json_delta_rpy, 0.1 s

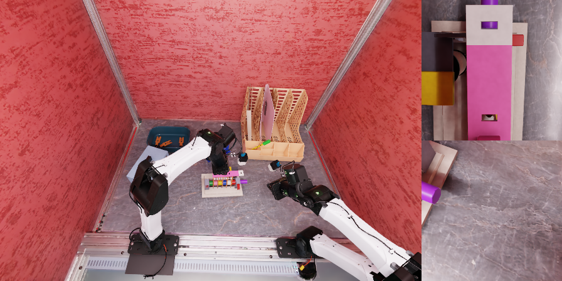R 226 -195 131, 55 26 -80, 43 -90 0, 21. L 266 19 169, 2 -32 -95, -100 -10 1, 13. Camera -135 86 872, 63 0 -77, 2 -100 2

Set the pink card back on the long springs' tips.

{"right": {"grip": 0.23}, "left": {"position": {"x": 0.1, "y": 0.7, "z": -0.5}, "rotation": {"roll": 0.2, "pitch": 0.0, "yaw": 0.0}, "grip": 0.00}}
